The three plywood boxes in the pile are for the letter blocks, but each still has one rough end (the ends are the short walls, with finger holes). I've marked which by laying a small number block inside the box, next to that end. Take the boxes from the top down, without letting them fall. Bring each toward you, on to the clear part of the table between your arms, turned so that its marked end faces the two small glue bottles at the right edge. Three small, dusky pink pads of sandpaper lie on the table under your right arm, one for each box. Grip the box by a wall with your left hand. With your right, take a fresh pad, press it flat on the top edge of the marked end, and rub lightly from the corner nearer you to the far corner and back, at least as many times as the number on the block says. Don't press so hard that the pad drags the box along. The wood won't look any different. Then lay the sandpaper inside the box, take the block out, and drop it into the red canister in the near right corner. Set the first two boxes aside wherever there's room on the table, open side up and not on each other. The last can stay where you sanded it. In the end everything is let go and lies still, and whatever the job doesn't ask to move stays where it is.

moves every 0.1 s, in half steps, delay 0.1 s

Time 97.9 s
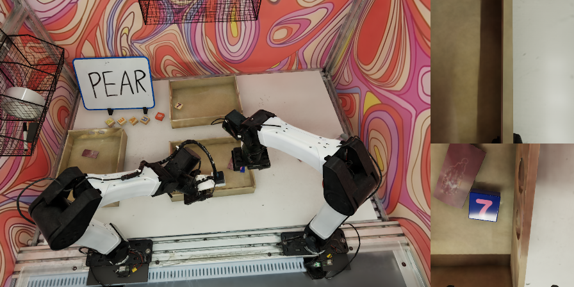C559 R524695339502600500600498508060 L491709324557582505510499401007

R512508473
R499502490
R492502495
R490502499
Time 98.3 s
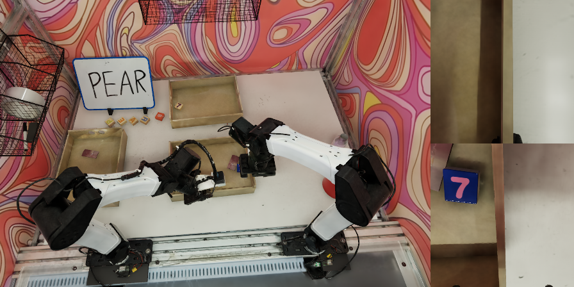C559 R528696335501600501600499506056 L491709324557582505510499401007

R492502497
R492502497
R492502495
R494500498
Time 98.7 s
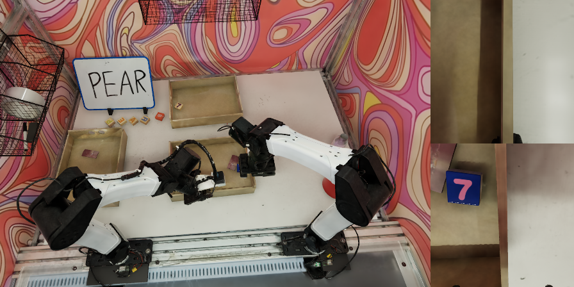C559 R527696335500600501600500506056 L491709324557582505510499401007

R496500498
R498500498
hold
hold
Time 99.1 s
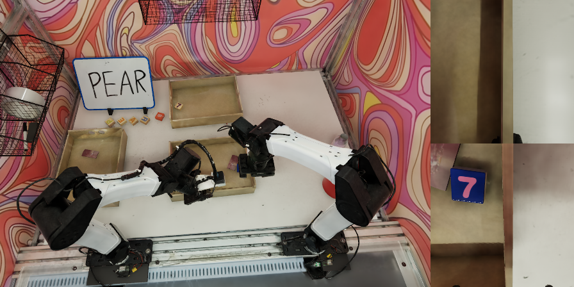C559 R527696335499600500600501506056 L491709324557582505510499401007

hold
R498500504494474498500 L500502502500500500506
R498498506490448495500
R493496517487418493500 L502500500500500498508
R488494527483398493500 L504498500
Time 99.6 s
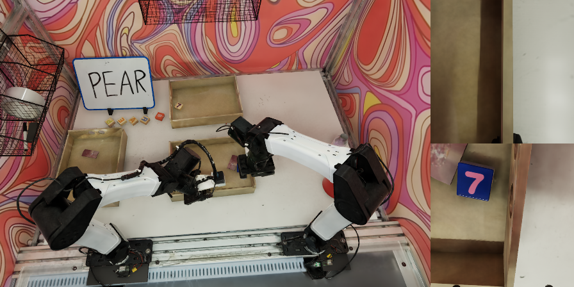C559 R526696335500600498598500518056 L491709324557582505510499401007

R487492535481388490500 L508494501500500496500
R491492537481386488500 L510490501
R493492538483386487500 L512488503501500494514
R495494538483386483500 L512486503501500492500
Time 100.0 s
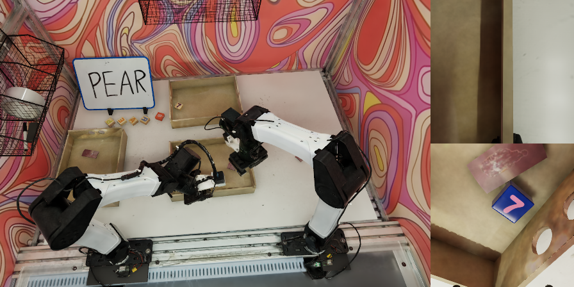C559 R522695341505600493577501563056 L491709324557582505510499401009

R493496540488390481500 L512484501501500492500
R491500541492396481500 L510482499501500494492
R491518533495420484500 L510482499501500494495
R492534527499440488500 L510482499
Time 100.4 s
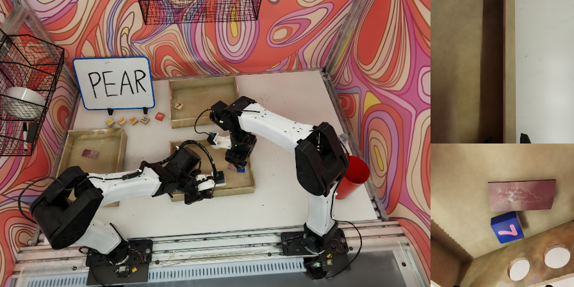C559 R518695348513599494538500592056 L492709324558581505510499401015

R496554518499466490500 L510482499
R497566514501482494500 L510484499
R503574506499490494500 L508484499
R504572502499494494500 L508484501
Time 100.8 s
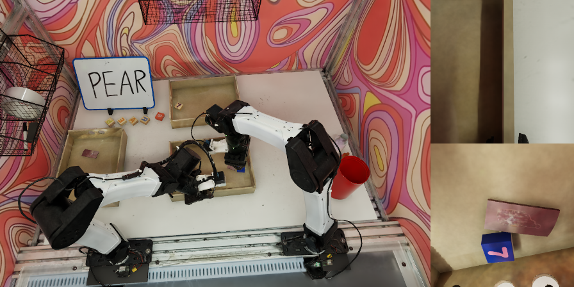C559 R517701350516599497522500597056 L492709324558581505510499401014

R504562502499496494500 L506484502
R504554500499496494500 L506486502
R506540501497496494494 L504492502
R506528499497496494494 L504496502
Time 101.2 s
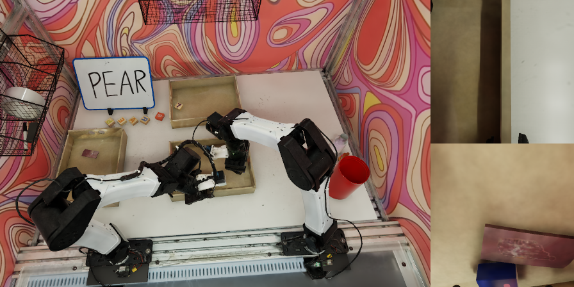C559 R518709350517598496522500598054 L492708324559580505510499401014

R506518499497496494493 L502496502
R508514497497496494495 L502496502
R510514495497496494486 L502498502
R510514495497496494488 L502498502
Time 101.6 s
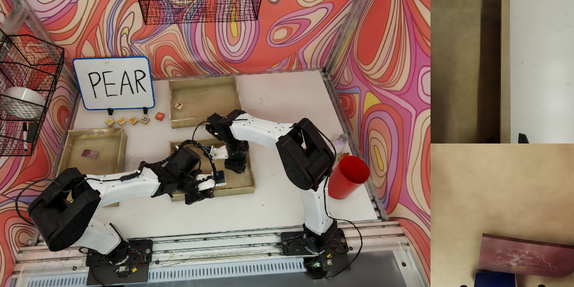C559 R517710350517598496522500598043 L493707324560580505510499401014

R510512495495496492460 L500498502
R508508495495498494466 L498502502500500502500
R511490491495498494473 L494506501500500504500
R515474487493500491473 L488510501499500506500
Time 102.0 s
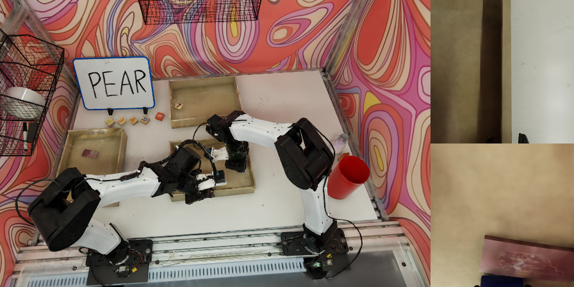C559 R518711350519598496520501598028 L493707324560580506510499401014

R515442487493500491473 L486514499499500508500
R513412489493500491490 L484516499499500508500
R506396497498500496490 L486514499499500508500
R504392496 L488514501499500508500
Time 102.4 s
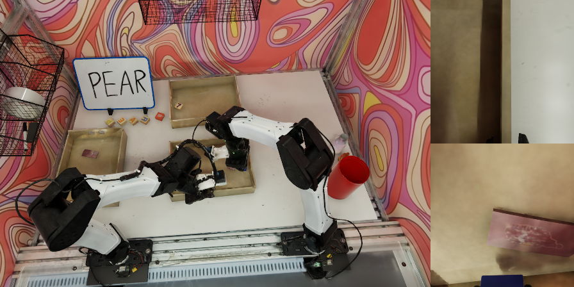C559 R519705349522597493520503598028 L493707324559580505510499401014

R504408496502500500490 L488514501499500506500
R502420500504500504490 L488512501499500506500
R504442496 L488512501499500506500
R504456496 L490512501499500506500
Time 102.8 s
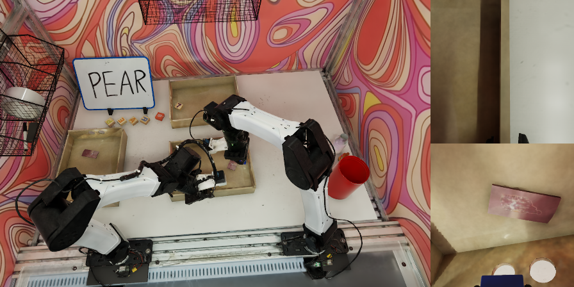C559 R518696350522597493520502598028 L492707324559581505510498401014

R504464496 L492510501
R502466498504500504490 L494510501
R500466500506500504490 L496508502
R500466500506500504490 L496506502
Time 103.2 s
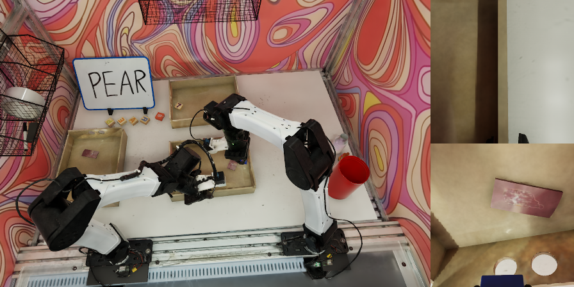C559 R519695349523597492520503598028 L492708323558582504509499400014

R500470502506500504490 L498504502
R500480500
R500494500
hold
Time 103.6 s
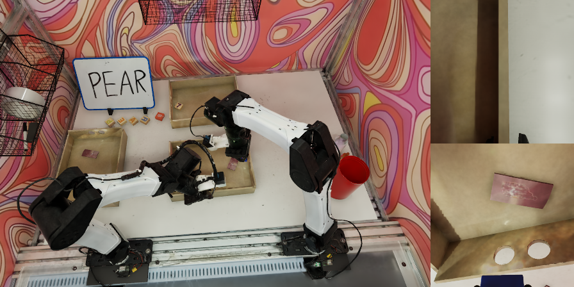C559 R518690350520598495520501598028 L491709323557582504509499400014

R500504500
R500504500
R498504500
R498504500
R500504500
R500504502
R500504502
R500504502
R500504502
R518494498501508506490 L500500500500500500485
R539482493503516510490 L500500500500500500485
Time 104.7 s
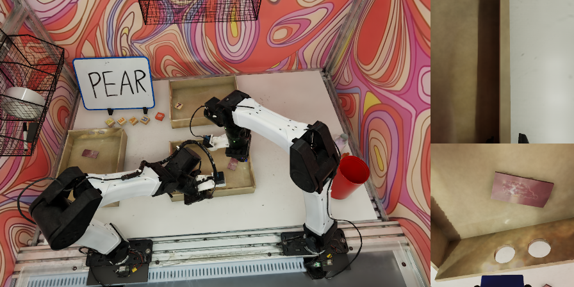C559 R518690349520598495520501598028 L491709324557582505510499400011

R580460483504530518490 L500500498500500500494
R610436477510540525490 L500500498500500500494
R625424472514546529490 L509472511510500495494
R623426468514544529490 L520444524521502490494
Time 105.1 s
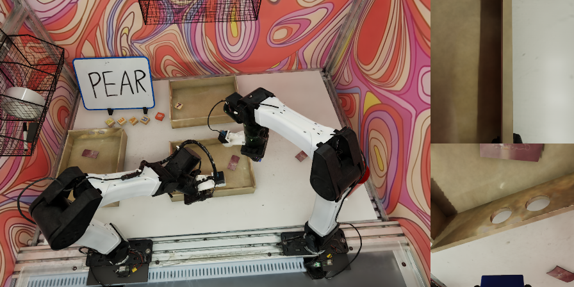C559 R533684347514599496534499594028 L491709324557582505510499401007

R617444466512540525490 L531406541532494483494
R617460464506538519490 L541370558542488475494
R619476464503534514490 L537366557540468473494
R617484466501530512490 L526384546530450474494
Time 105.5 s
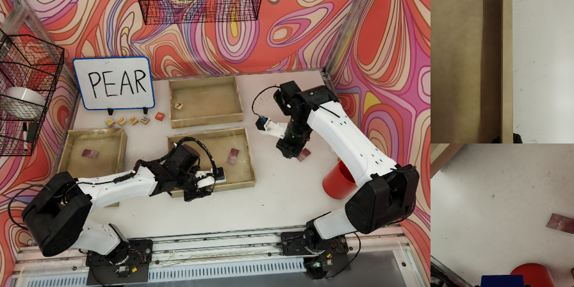C559 R555673344503600504557495582028 L492702327558580514514507401007

R617498466499528508490 L505420533516432479494
R615506468498526506490 L490444529507420483494
R613512467498524506490 L478464528503414484494
R615514472498524504490 L469474530503414486494
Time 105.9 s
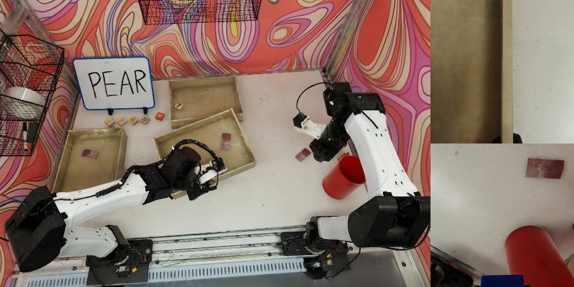C559 R577671339502600505575495566028 L493693329555576534541511409007

R605514473500524504490 L461480533503414488494
R596512478500522504490 L453484536505412490494
R575514486500516504490 L447486538507414493494
R561514493499514506490 L443488539506414495494
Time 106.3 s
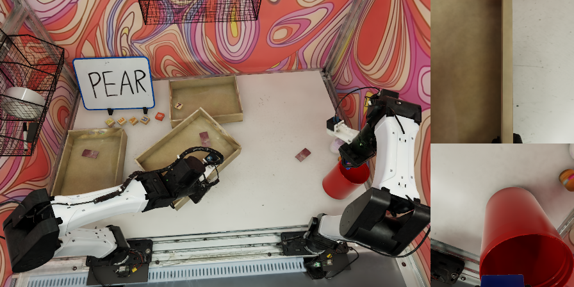C559 R596672334503600502586496550028 L488694331540577549572507431007

R536510503504506504490 L438488543508416497494
R519502508506502502490 L438488547508416499494
R507498513508500503490 L438484551510420499494
R501498512506500502490 L436484551512420497494
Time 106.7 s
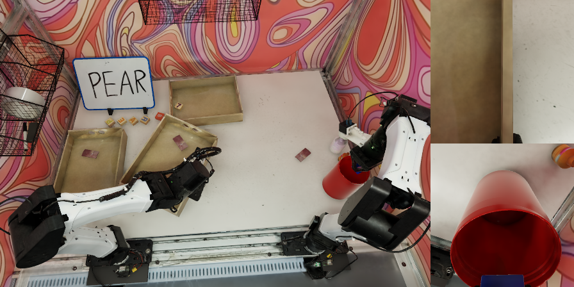C559 R602674332502600500589498546028 L480697334518579558592507462007

R501498512506500502490 L432494550510426497494
R501498512506500502490 L426506550508428499494
R501498512506500502490 L438514543506442497494
R499500512506500502490 L453518534506456495494
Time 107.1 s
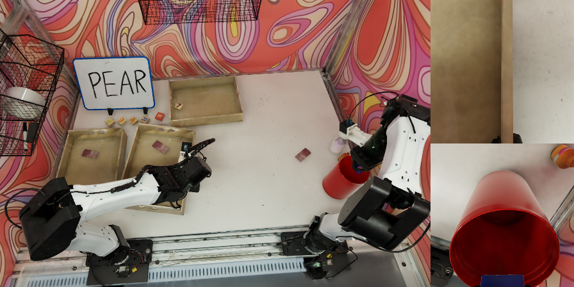C559 R602674332502600500589498546028 L472700340499581559600505494007

R499500508 L474522520507474493494
R499500506 L485530511507486493494
L488540499502492496505
L490540495500496496500
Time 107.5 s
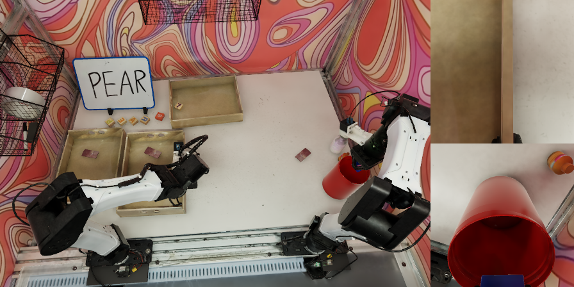C559 R602674333501600502589498546028 L468705341495582557600501507007

L490522497500496498508
L488506501502496502500
L484496499501496506514
L482488498501496508500
